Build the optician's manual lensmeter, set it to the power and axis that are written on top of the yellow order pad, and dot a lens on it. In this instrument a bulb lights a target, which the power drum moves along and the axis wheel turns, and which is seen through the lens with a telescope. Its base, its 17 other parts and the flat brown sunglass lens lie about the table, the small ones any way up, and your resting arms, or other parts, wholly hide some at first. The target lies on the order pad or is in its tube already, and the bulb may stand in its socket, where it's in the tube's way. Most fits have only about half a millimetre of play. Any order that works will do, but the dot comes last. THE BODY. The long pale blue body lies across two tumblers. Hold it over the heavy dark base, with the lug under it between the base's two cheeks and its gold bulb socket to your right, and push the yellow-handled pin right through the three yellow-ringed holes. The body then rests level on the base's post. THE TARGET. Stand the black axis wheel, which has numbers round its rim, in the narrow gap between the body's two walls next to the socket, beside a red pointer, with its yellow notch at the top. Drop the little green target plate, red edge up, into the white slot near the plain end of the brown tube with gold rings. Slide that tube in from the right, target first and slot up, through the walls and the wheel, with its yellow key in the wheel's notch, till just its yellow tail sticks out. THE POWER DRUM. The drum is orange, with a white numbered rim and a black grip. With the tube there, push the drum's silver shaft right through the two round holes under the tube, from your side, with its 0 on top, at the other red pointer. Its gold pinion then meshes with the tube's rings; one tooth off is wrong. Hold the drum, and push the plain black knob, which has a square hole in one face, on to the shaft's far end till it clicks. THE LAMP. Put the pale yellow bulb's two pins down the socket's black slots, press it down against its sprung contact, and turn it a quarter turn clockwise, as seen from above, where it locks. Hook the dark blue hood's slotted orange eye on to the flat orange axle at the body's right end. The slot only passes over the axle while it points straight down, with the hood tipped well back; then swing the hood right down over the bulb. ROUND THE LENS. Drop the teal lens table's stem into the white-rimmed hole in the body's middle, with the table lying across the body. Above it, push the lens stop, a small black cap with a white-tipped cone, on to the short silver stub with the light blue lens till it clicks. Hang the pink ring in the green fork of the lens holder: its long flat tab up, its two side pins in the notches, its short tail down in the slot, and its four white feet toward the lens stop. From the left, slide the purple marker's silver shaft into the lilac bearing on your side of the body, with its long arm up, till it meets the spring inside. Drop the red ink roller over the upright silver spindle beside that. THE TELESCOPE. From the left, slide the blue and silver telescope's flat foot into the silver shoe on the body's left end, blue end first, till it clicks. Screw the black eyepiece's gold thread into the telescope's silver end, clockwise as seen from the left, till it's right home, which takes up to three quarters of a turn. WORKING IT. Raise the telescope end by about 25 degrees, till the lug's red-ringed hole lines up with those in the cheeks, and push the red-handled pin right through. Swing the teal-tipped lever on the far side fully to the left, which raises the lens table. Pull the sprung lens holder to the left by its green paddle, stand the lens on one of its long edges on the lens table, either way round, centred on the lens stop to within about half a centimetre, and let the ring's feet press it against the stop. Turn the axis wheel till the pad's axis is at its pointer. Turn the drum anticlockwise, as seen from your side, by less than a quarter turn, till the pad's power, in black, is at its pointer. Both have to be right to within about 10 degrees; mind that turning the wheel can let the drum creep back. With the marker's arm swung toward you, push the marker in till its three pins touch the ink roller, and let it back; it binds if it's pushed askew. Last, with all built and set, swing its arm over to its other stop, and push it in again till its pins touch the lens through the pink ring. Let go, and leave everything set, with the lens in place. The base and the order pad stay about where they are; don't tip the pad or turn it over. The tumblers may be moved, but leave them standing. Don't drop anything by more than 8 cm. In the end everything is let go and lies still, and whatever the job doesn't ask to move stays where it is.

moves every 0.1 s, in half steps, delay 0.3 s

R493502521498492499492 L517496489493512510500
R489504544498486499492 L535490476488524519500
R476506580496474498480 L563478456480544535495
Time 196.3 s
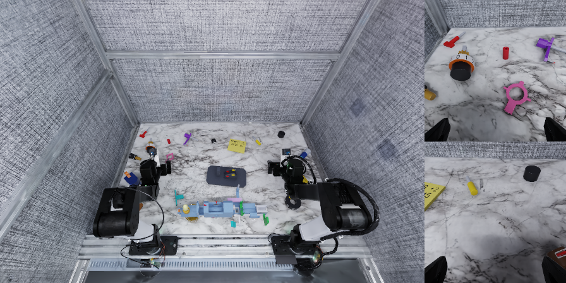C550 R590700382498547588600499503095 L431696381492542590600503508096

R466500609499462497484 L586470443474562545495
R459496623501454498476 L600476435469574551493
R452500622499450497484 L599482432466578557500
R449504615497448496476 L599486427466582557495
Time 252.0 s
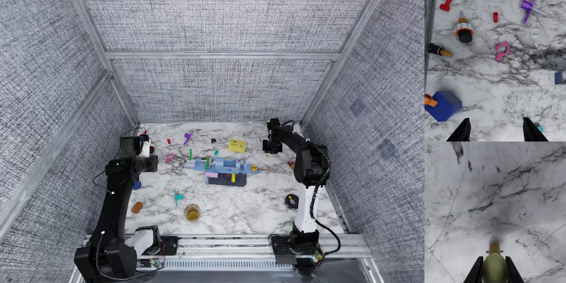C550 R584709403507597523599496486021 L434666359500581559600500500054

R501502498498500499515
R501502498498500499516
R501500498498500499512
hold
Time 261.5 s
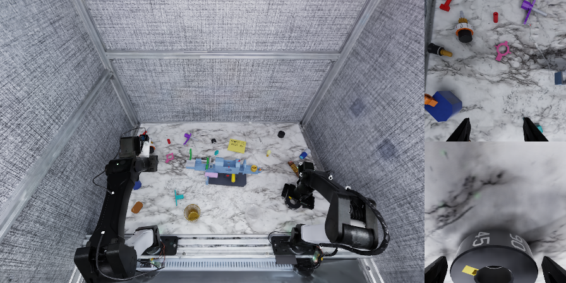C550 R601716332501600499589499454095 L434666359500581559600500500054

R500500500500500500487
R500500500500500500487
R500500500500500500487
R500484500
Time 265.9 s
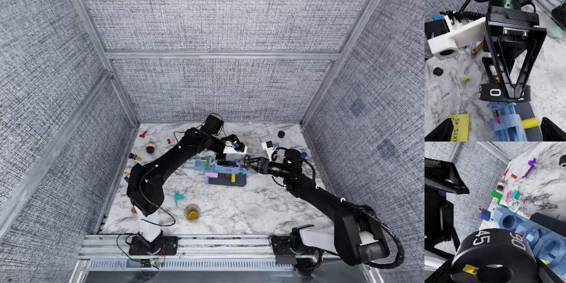C550 R540668360410520539537583542074 L533659361581559498472535411089

R495474502516496504490 L500494491
R496482503512498504490 L501496494
R498490504506500501490
R501498503
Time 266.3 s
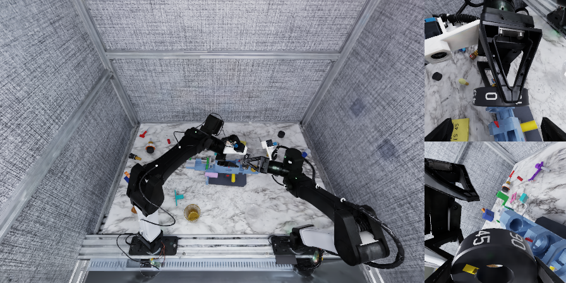C550 R539665359409516537534581547074 L533658360582557495470535411089

hold
R502504501
R502504501
R502504501
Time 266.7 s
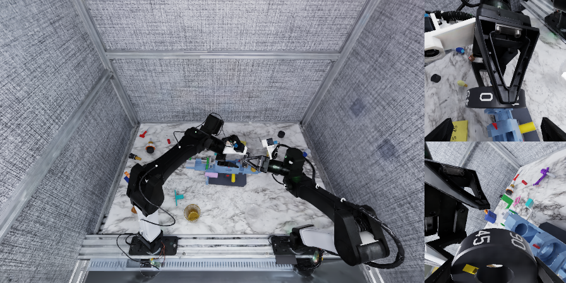C550 R539662359408513537532579551074 L533658359582556494469535411089

R501504503
R502504501
R502504501
R502504501
R502504501
R502504501 L513508500
L523514499502500501500
L526516502
L529522506
L526526511
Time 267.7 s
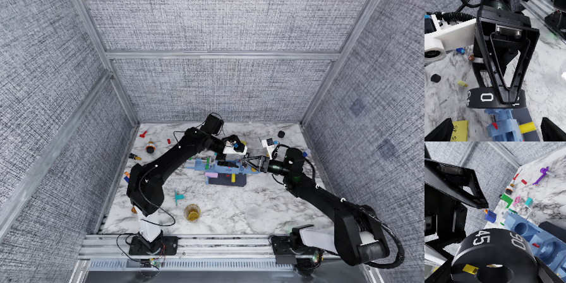C550 R539663359408514537532580551074 L533658359582556493469534411089

L525526513
L520524513
L519524512
L519524512
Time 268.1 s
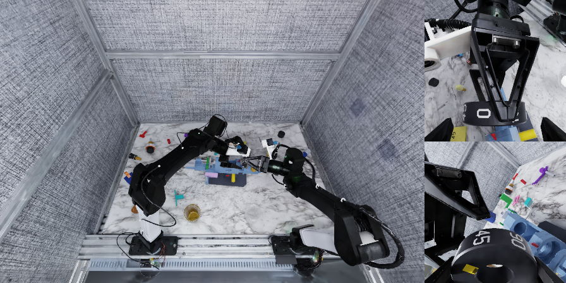C550 R539663359408514537533580551074 L537659358582556492468535412089

L521526511
L520528508
L515526510
L511522510
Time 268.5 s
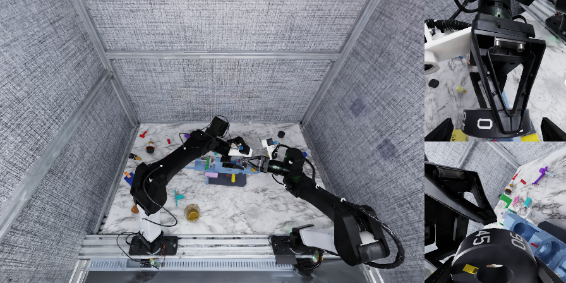C550 R539663359408514537533580551074 L539660358583556493469535412089

L506522510
L506522510
L504522509
L504522509
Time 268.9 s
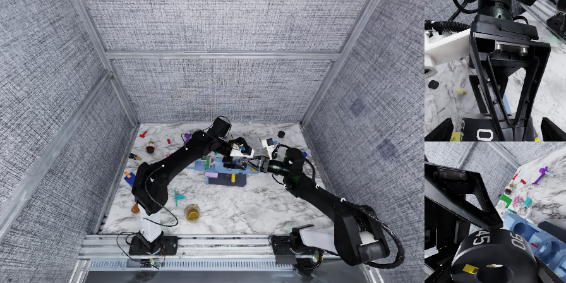C550 R539663359408514537533580551074 L540660358583556493469535412089

L503522506
L503518504
L502512501
L500506500
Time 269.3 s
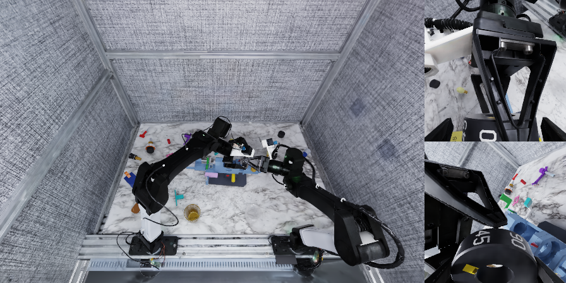C550 R539663359408514537533580551074 L541661359583556494469536412089

hold
hold
hold
hold
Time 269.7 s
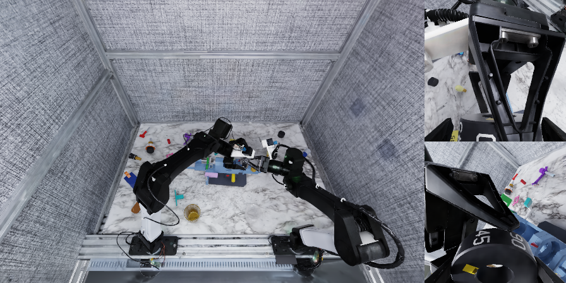C550 R539663359408514537533580551074 L541663359582557495470535411089

hold
L498498499500500500470
L498498499500500500470
L500498500500500500483
L499496502502500501486
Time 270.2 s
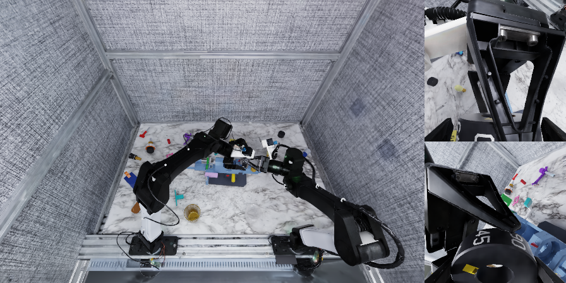C550 R539663360408514537533580551074 L541663359582557494470535411083

L499496502502500501486
L499496502502500501486
hold
L499496502
hold
hold
L500496500
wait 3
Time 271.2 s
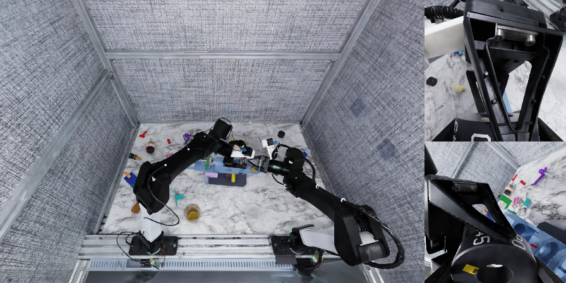C550 R539663360408514538533580551074 L541663359582557494469535411074

hold
R498504499499500502514
R500504500499500502513
R500504500500500500511
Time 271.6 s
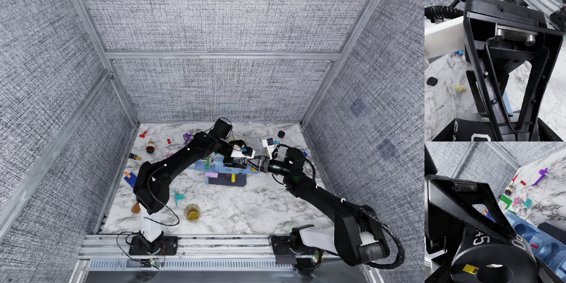C550 R539663360408514538533579551074 L541663359582557494469535412074

R500506500 L503496499
R500506500 L503494499
R500506500 L503494499
R500506500 L503494499
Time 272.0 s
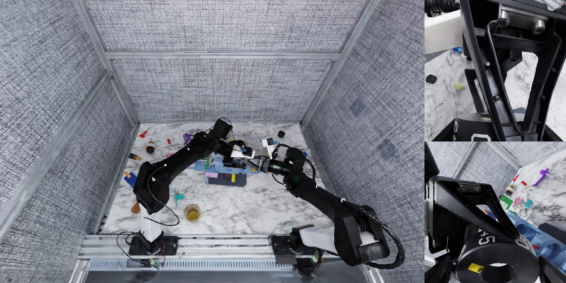C550 R539662360408513537533579552086 L541664359581559495470534411074

R500506500 L503494499
R518504496 L503494499
R532502490 L503494499
R539498486 L503496499
R531496484 L503496499
R521498482 L503496499
R518504482496496498500
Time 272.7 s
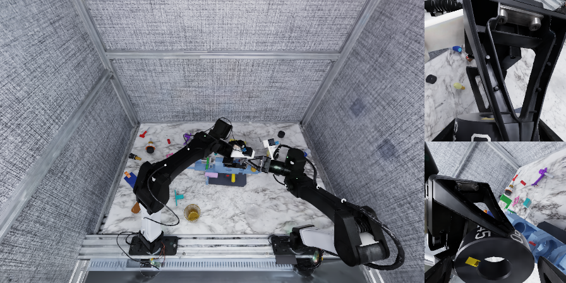C550 R541663359408513538533580551086 L541664359581559495470534411074

R520506483495498497500
R520506483
R520504483
R519506485
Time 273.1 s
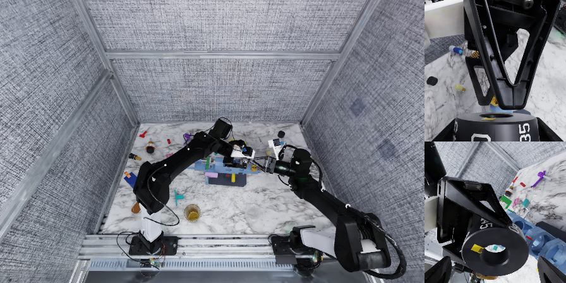C550 R545661358408512538533579552086 L541663359582558495469535411074

R516506486
R511506488
R506506489
R505506491
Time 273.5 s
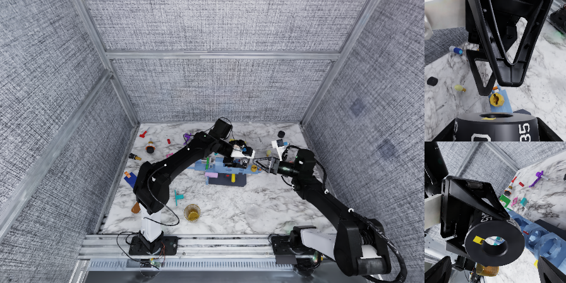C550 R548661357409513539533579552086 L541663359582558495469535412074

R504504493
R504504493
R504504493
R503502495
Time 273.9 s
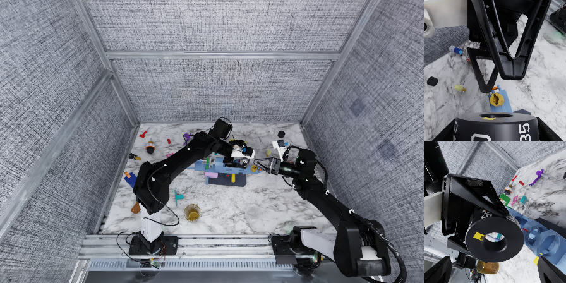C550 R549661356408513538533579552086 L541663359582558495469535412074

R502502496
hold
hold
hold
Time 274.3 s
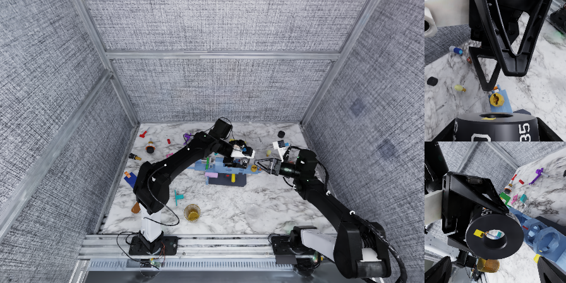C550 R549661356408514538533579551086 L541663359582558495469535412074

hold
hold
R519500503502512492500 L495496518495480509490
R540502505501526485500 L492490537490460520490
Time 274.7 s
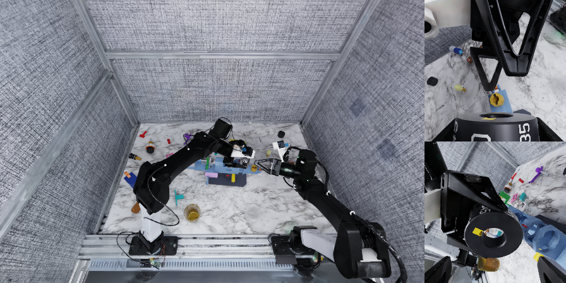C550 R549662355408514537533580550086 L541663359582558495469535412074

R572504508501544467500 L489490546490450524490
R596510514500558453500 L489494546489448526490
R611516517494562438500 L487524534487456525490
R618526516487562430500 L484546526486464522490
R620536513479556424500 L486550518488476519490
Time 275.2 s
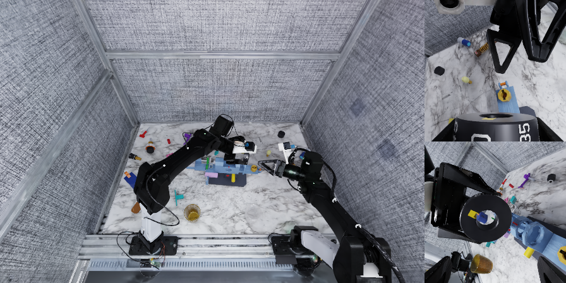C550 R556661355415520549545575548086 L541659363579561505480533408074

R624544508473554418500 L489546512493484514490
R624540504468546414500 L490546506494488512490
R625538502465540412500 L491546504494490511490
R629532500459534411500 L494538503496492507490
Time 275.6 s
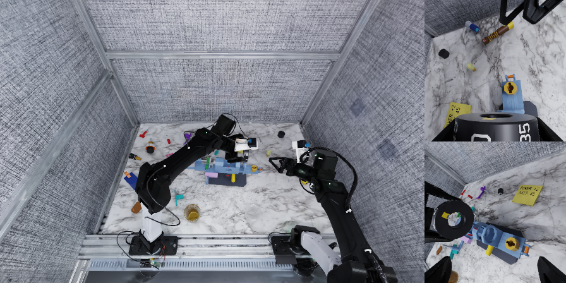C550 R572660357443543570577556529086 L540660366574566513491529405074

R629530495456530412500 L497526505499494506490
R595520491467520433500 L498516508500494504490
R562512489479514458500 L500512509503494504490
R534506491488508476500 L500512509503494504490
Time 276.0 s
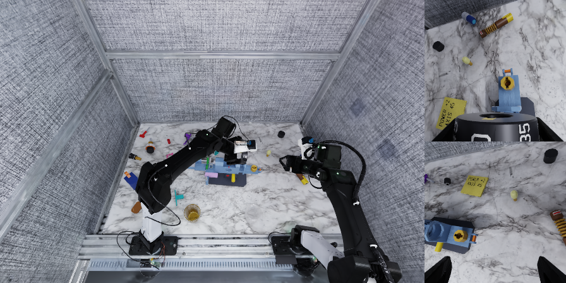C550 R588663359478570568597523508086 L539665366572568512492526404074

R519496499496506487500 L500512509503494504490
R513492505498504490500 L499514506500496504490
R510490507501504494500 L498512504
R505490507 L499510502
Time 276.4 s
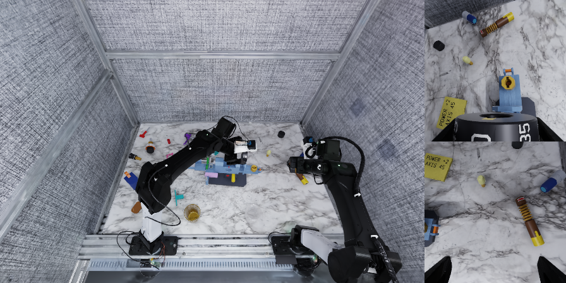C550 R597667357497580560600503500086 L539665366572568513492527404074

R502494505 L498508499
R500496504 L499504497
hold
hold
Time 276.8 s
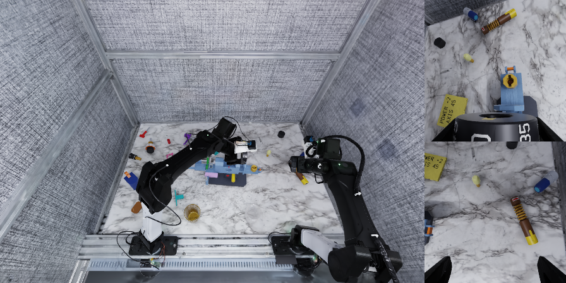C550 R598666357501580560600500499086 L539666367571569515493527404074

hold
hold
L498504499
L499506497
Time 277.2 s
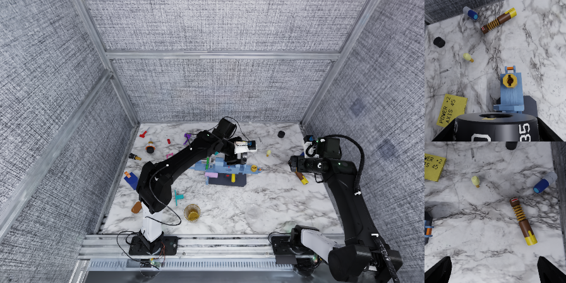C550 R598666358501580560600499499086 L539667367570570515494527404074

L499508497
L498508499
L500502500
hold
L501496503
L501498503
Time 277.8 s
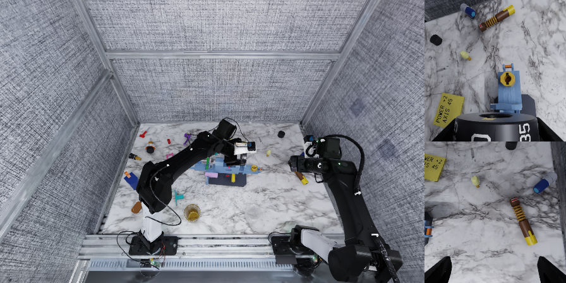C550 R598665358501580560600499499086 L539669367570571514493525404074

L502502501
L502504501
L501506503
L500508500
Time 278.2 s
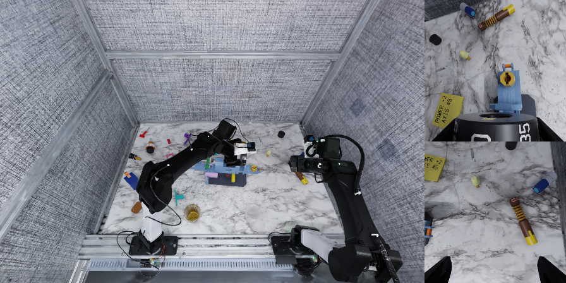C550 R598665358501580560600499499086 L539669367570571514493525404074

L498508499
hold
L499494502
L499492502
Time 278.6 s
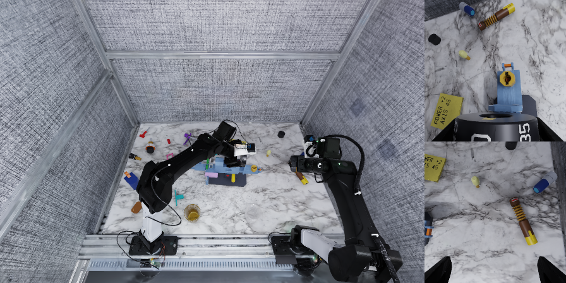C550 R598665358501580560600499499086 L539671367570570514493526404074

L499494502
L499494502
L499494502
L500494500
L500494500
L500494500
L500494500
L500494500
L500494500
L500508500
L500522500
L500536500
L500540500
